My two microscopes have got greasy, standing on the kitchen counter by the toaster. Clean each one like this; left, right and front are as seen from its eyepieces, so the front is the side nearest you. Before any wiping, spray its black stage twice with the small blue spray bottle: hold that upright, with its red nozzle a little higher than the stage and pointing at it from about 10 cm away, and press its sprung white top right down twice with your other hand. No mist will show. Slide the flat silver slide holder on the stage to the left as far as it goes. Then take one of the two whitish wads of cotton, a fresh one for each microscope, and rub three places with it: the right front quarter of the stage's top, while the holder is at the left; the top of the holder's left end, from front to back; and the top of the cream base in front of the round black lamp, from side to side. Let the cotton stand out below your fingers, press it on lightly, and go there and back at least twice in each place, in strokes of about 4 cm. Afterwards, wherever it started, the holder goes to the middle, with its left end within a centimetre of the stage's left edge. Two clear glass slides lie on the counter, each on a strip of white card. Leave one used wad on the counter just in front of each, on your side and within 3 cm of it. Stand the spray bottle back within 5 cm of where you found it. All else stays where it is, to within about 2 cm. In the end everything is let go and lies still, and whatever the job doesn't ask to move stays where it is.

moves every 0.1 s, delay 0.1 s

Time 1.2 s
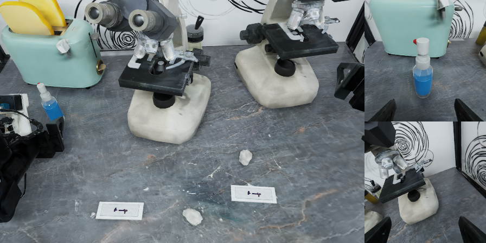C549 R586592359504520598595531490094 L417625362503522597600498498076

L498495509505503502500
L499494507504502502500
L500491505504502502500
L500490506505501502500
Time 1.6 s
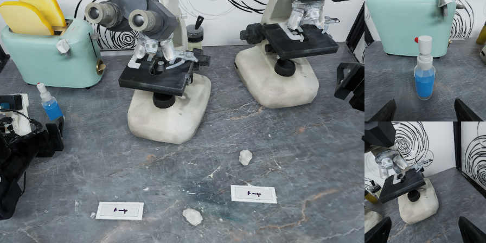C549 R586592359504520598595531490094 L417626363504523597600498497076

L500490506505501502500
L499490506505501501500
L499492505504501501500
L499496502
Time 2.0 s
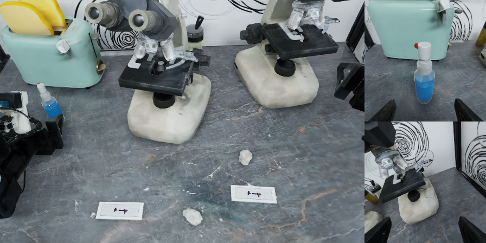C549 R586592359504520598595531490094 L417624365504520598600499496076

hold
hold
hold
hold
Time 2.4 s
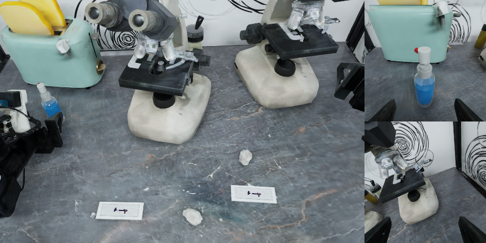C549 R586592359504520598595531490094 L417623365505518598600500495076

L500504509500500500494
L501506518501500500494
L501508526502500500490
L502508527503499500493
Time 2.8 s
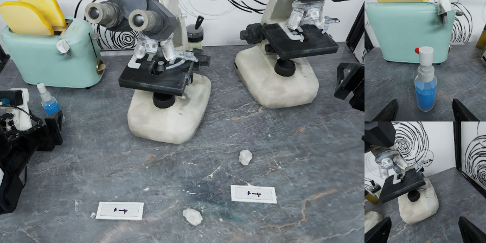C549 R586592359504520598595531490094 L416625368505518598600500495069

L502507526504499500490
L504507526504499499493
L504503517503499499500
L504500509
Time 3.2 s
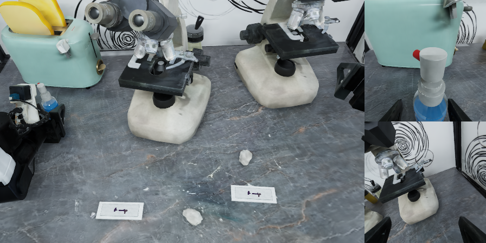C549 R586592359504520598595531490094 L416629378505514599600501495057

L503498501
L503498501
L504499500500499499460
L504500500500499499460
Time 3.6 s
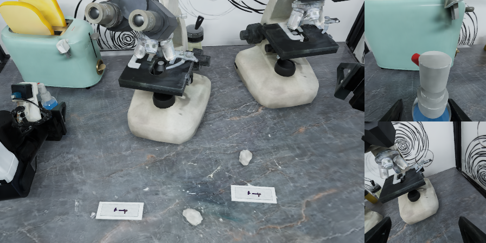C549 R586592359504520598595531490094 L416628378505513599600501495048

L503500500500499499462
L501500500500499499468
L500500500500500499467
L500500500500500499467
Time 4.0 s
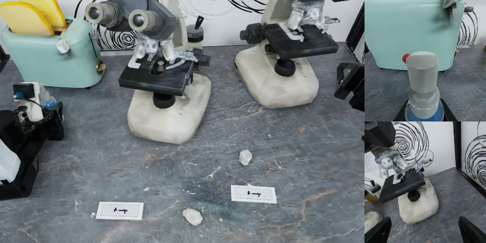C549 R586592359504520598595531490094 L416628378504513599600501496034

L500484500
L500468500
L501453499
L501442499
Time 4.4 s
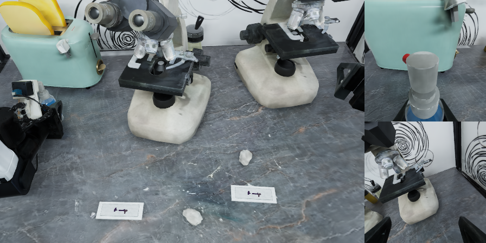C549 R586592359504520598595531490094 L416625379504515599600500496034

L501460499
L501486498497501500490
L501505498495501500490
L501506499496501500490
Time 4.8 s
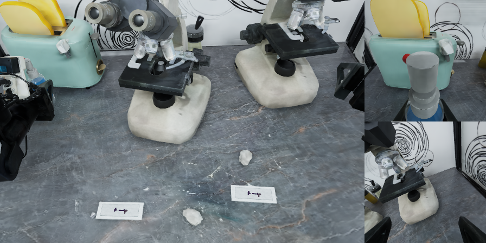C549 R586592359504520598595531490094 L416612379504511599600500496034

hold
L501496500
L500495500
L500494500
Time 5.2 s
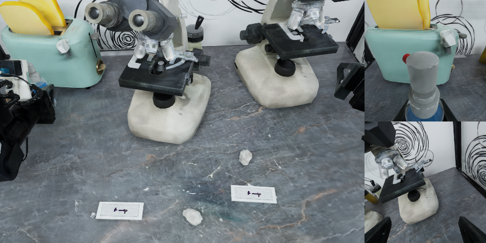C549 R586592359504520598595531490094 L416614378504515599600499496034

L500493500
L500493500
L500494500
L500495500
L500497500
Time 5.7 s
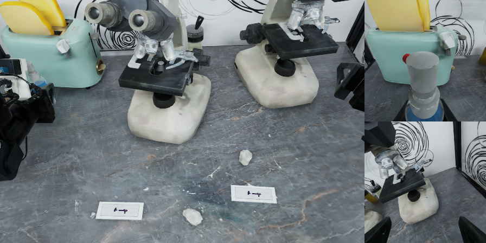C549 R586592359504520598595531490094 L416613378504514599600499496034

hold
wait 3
L514501494
L527503487
L538504481
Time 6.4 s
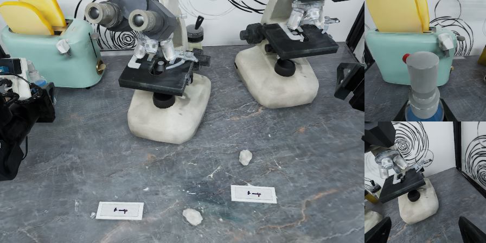C549 R586592359504520598595531490094 L418613378504514599600500496034

L529502485
L524499486502496500490
L523498486502494499490
L528500482502494499490
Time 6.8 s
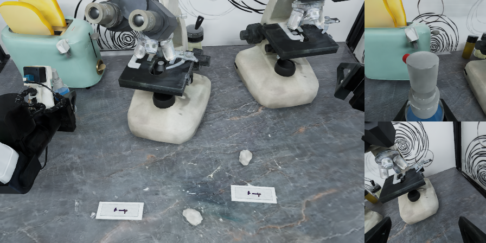C549 R586592359504520598595531490094 L431615373508515598600501491034

L523500486502495499490
L520500486502494499490
L520500485502493499490
L526502482501493499490
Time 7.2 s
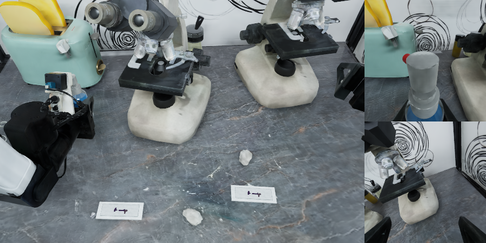C549 R586592359504520598595531490094 L443615368508514599600502492034

L521503485501495499490
L519503485501494498490
L519505484500493499490
L526508481499493499490
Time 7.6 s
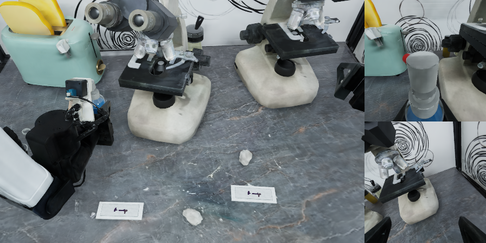C549 R586592359504520598595531490094 L453614364509513599600502491034

L521510484499494499490
R495495493500497498460 L518512486499493500490
R489490487500493496460 L520513487498492500490
R485485481500490493460 L527512485498493500490
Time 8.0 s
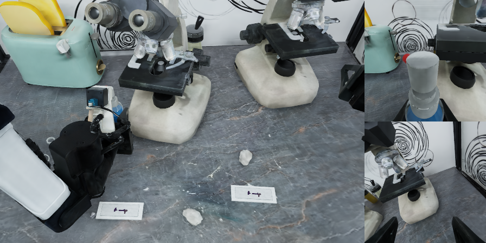C549 R586591358503520598595531490066 L464615358509512599600502490034

R487488484500491494460 L523509488499495500490
R487495491498489493460 L521512489498494501490
R489500497497488492474 L521517488497493502490
R488498499498486490491 L529517485497493502490
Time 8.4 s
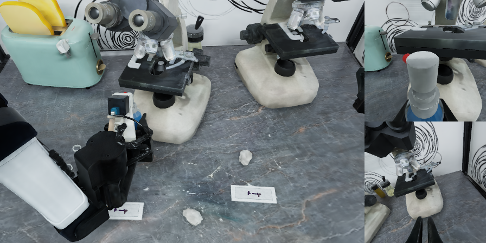C549 R582587354495519598597526500005 L474614353509510599600500490034

R489493501500488492500 L523516487497495502490
R489488503501487491500 L522516490497496503490
R489486504502486491500 L523516492497497504490
R489486505502485489500 L532517491497498504490
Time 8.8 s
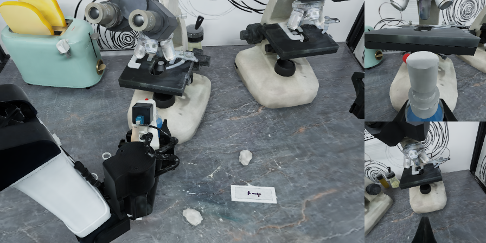C549 R579588354486521597598519510000 L485614349510509599599499490034

R490488503502487491500 L527517491496500504490
R489488503502486491500 L527516495496503505490
R489488503502486491500 L528515500496505505490
R488487504502484490500 L538513502497508505490
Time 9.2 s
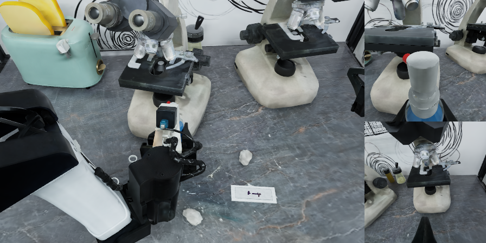C549 R576586354476522594597512522000 L496614347514509599599498486034

R490488503502487492500 L532515501497507505490
R489488502502486491500 L535515502497512506490
R488489502501484489500 L536514505496515507490
R488489502501484489500 L537512507497516507490
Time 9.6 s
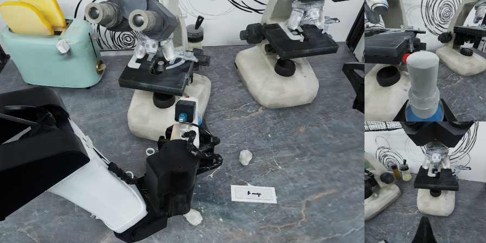C549 R573584356465524590593503536000 L508612349525509597597496475034

R487489502501482489500 L542510510497519507490
R485491501501481488500 L542512513497520508490
R487492501501483490500 L536515513497518508490
R486492500501482489500 L538514512497520508490
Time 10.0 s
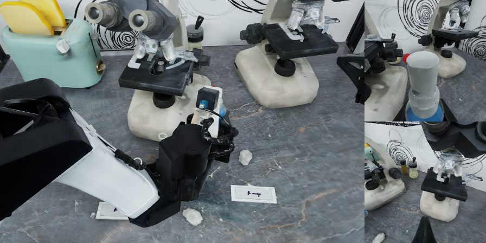C549 R570581357454528584586493550000 L520608352542508590591497458034

R485492499501481489500 L541514511498521508490
R486492499500482490500 L538514510498519507490
R485493499500481490500 L540513511498520507490
R484494498500480489500 L541514511497521507490
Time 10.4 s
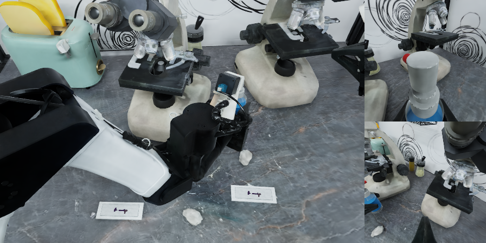C549 R567579358445532577577484562000 L531606356558508581581498442034

R485496497500482491500 L537515510497519506490
R483496496500481491500 L538514511497520506490
R481496495499480490500 L540515510497521506490
R483494496499481491500 L537516509498519506490
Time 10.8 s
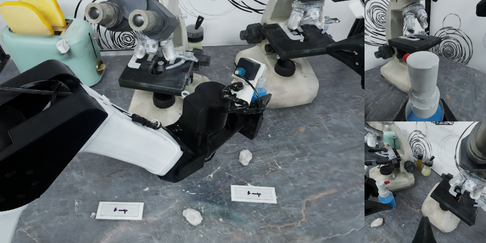C549 R564578360438538569566477572000 L541603360571508570570498429034

R480499496499483493500 L536516509498519506490
R479505493498486495500 L534517508498519506490
R478508494498488497500 L532517508497518506490
R483505496499491498500 L525518507497514506490
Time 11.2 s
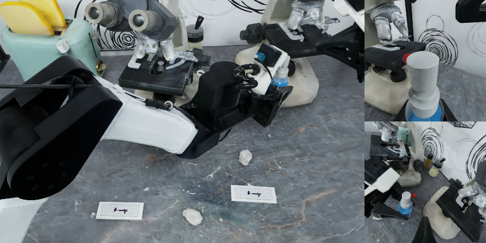C549 R559578360432544559552471580000 L553601363582508556556499417034

R488501503500494499500 L514521504497509506490
R490499508500497500500 L507523501497505506490
R492498512 L503524502497502505490
R494497512 L501522504498501504490
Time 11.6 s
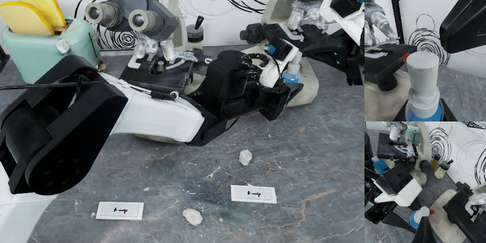C549 R555580360430545555547471584000 L557601364587510548548499412034

R496495513 L501520505498500503490
R496494512 L501519505499500503490
R496495512 L501516505499500503490
R496496512 L500509504
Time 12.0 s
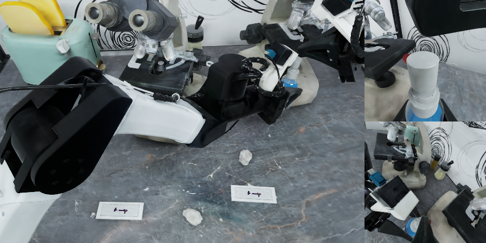C549 R554581363429545555546471584000 L558605364587513547547499412034

R497496510 L500501503
R498495508 L500495501
R499494505 L501495500
R500494504 L500497499
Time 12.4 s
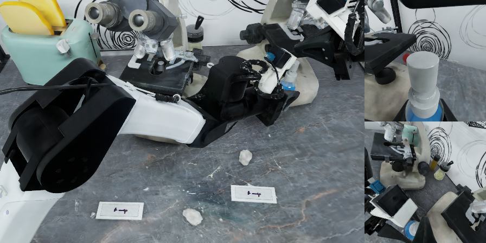C549 R553581364430545555547471584000 L558607365587515547547500412034

R500495504 L500498499
R499495504 L500498499
R499496503 L500498499
R499498501 L500498499
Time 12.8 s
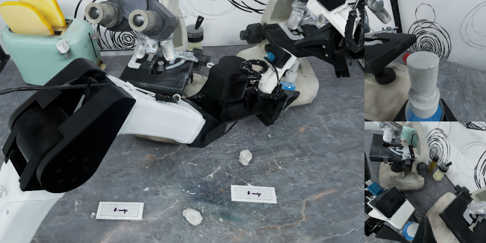C549 R553580365430545555547471583000 L558607365587515547547500412034

L500498499
L500498499
L500498499
L500498499
hold
L500498500
R498508499
R497515499
R497516498
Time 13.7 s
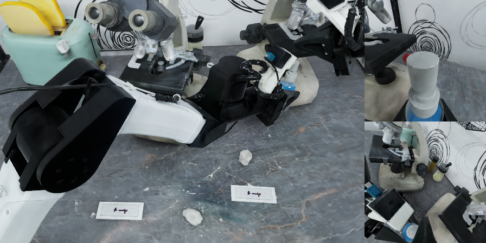C549 R552580366429544555547471583000 L558607365587515547547500412034

R499520498
R500518499
R501518500
R501515500
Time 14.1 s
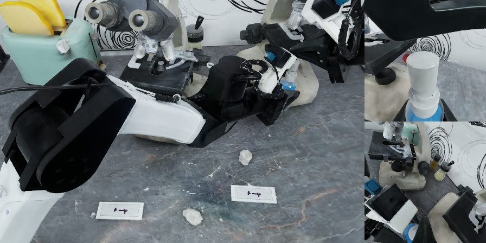C549 R552584365429544555547471584000 L558607365587514547547500412034

R501513500
R501514499
R501516498
R500517498
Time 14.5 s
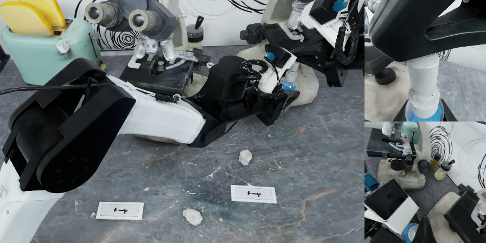C549 R552586366429544555547470583000 L558607365587515547547500412034

R500517498
R500517497497500500500 L500498500
R501516496496500500500 L500497500
R501516496496500500500 L500497500
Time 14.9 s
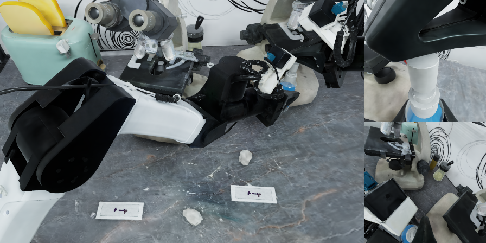C549 R552586366429543556546468583000 L557607365587515547547499412034

R500516495495500500500 L500497500
R501516495495500500500 L500497500
R500516495495500500500 L500497500
R501516495496500500500 L500497500
R500513495496500500500 L500497500
R500510495496500500500 L501496500
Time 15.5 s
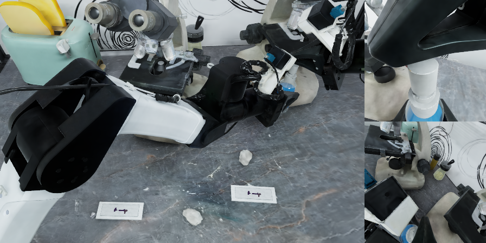C549 R552588366429543556546468583000 L557608364587516546547499412034

R501508496496500500500 L501494501
R501507496496500500500 L501493501
R500506497496500500500 L501493501
R500505497497500500500 L501493501
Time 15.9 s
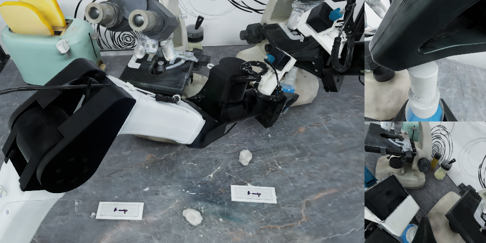C549 R552589366429543556546468583000 L557608364587517546547499412034

R500504497 L501493501
R500504497 L501494501
R500503497 L500494502
R500503498 L500493502
R500503498 L501494501
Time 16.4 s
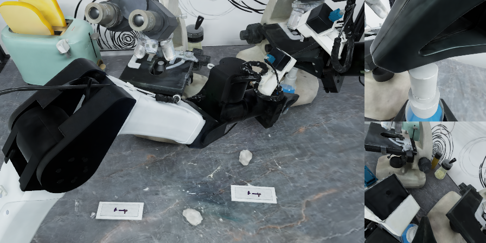C549 R552589366429544555546469583000 L557609364587517546547499411034

R500503498 L501493501
R500502498 L500493502
R500502499 L500493502
R500502499 L500493502
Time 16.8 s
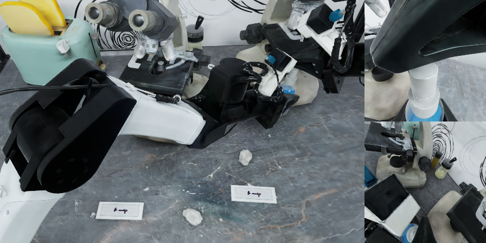C549 R552590366429544555546469583000 L558609364587517545546499411034

L500493502
L500493502
L500493502
R500502499 L500493501
L500493501
L500493501
L500493502
R500505499 L500493501
R500508499 L500493501
R500510499 L500494501
R500509499 L500493501
R500509499 L500494501
R500509499 L500494501
R500509499 L501494501
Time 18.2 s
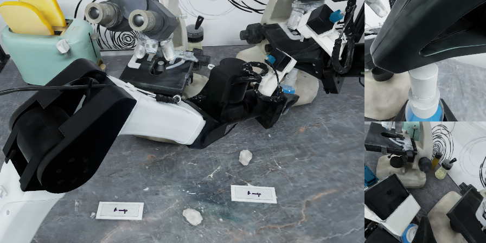C549 R552590366429543555546469583000 L558609364587517546547499412034

R500509499 L501494501
R500509499 L501494501
R500509499 L501494501
R500509499 L501494501
R500509499 L501494501
R500509499 L501494501
R500509499 L501494501
R500509499 L500494501
R500509499 L501494501
R500500499 L501494501
R500490499 L501494501
R500480499 L501494501
R500472500 L500495501
R500477500
R500484501 L499507499
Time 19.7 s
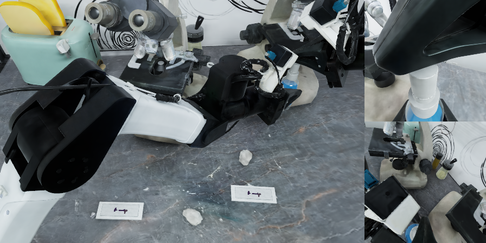C549 R552586365429545553546473585000 L558605365588512546547500411034

R501490502503501499500 L498511499497500503490
R501488504505501499500 L498512499497500503490
R501488504506501499500 L498511499497500503490
R501487505506501499500 L498511499497500503490
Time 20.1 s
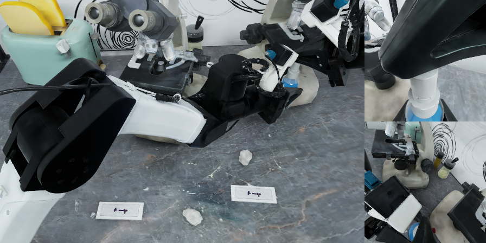C549 R552585364428547552546476585000 L558604365588511546547500411034

R501495505506501499500 L498511499497500503490
R501502505506501499500 L498509499498500503490
R501508504505501499500 L498509499498500503490
R501507504504501499500 L499508499
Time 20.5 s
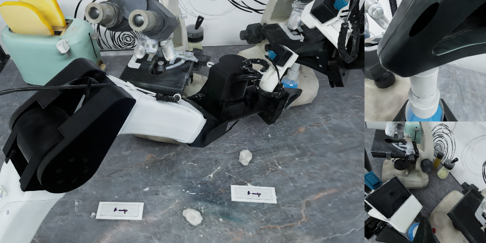C549 R552586364429546553546474585000 L558605365588513546547500411034

R501506504504501499500 L499505499
R501506504503501499500
R501508503
R500509503 L500498499
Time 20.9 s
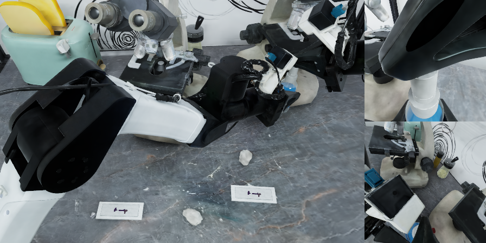C549 R552588364429545553546473584000 L558608364587516546547499412034

R500511503 L500497499
R501512503 L501495499
R501510503 L501494499
R501509503 L502493499502500497490
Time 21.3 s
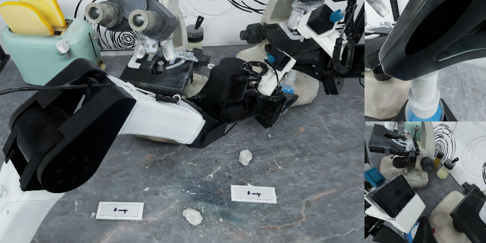C549 R551590364428544554545471584000 L557609365587518547547499412034

R502508503 L502493499502500497490
R502509502 L502492499502500497490
R502509502 L502493498502501498490
R502509502 L502493499
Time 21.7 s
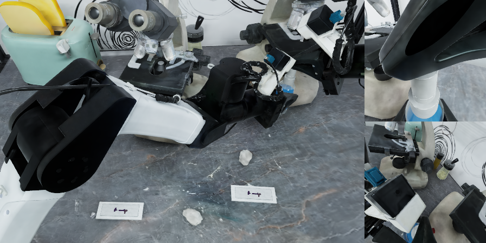C549 R551590365428543554545470584000 L557609365586517547548499412034

R502508502 L502493499
R503508502 L502493499
R503508502 L502493498
R503507501 L502493499
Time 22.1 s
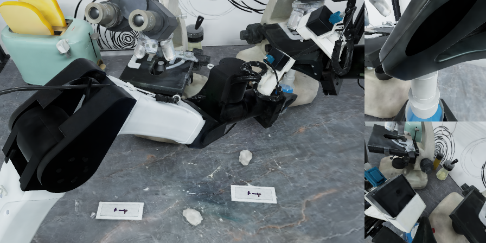C549 R551590365428543554545470584000 L557609365586518547548499412034

R503508501 L502493498
R503507501 L502493499
R503507501 L502493499
R503507501 L502493499
R503508501 L502493499
R503507501 L502493500
R503507501 L501493500
R504493502 L501493500
R506478503 L501493500
R507466503 L501493500
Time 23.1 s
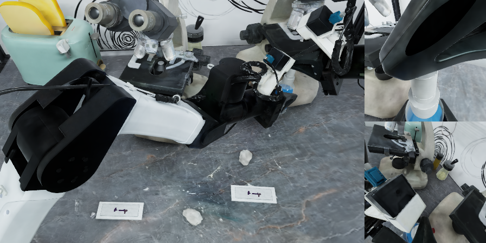C549 R551589365428543554546471584000 L557609365587517547548499412034

R506471503 L486497495500494499490
R505481503 L472503489499489501490
R504489504503500499500 L462512486496486503490
R505489505505500499500 L458514485496483504490
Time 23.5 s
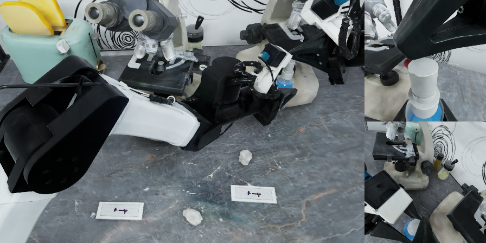C549 R551585364429547552547476585000 L553603363586509550550501413034

R502483506508499500500 L456521485494481505490
R501476507511498500500 L456545485489481510490
R499476507511497500500 L469565491486485514490
R498476506511497500500 L482573498485490516490
